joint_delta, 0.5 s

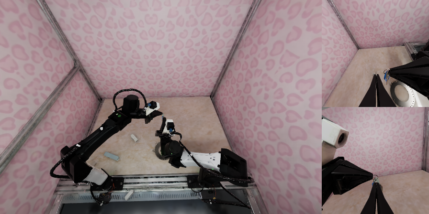R joints 67 77 37 64 63 -8, 268 -65 321, 98 3 18, 7 -97 -22, 2. L joints -35 89 83 -18 41 29, 308 -42 329, 20 -93 -32, -97 -14 -20, 2. Camera -101 -45 888, 63 0 -77, -2 -100 -1

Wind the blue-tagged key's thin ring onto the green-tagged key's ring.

R491502511476479507498 L500500501499500500498
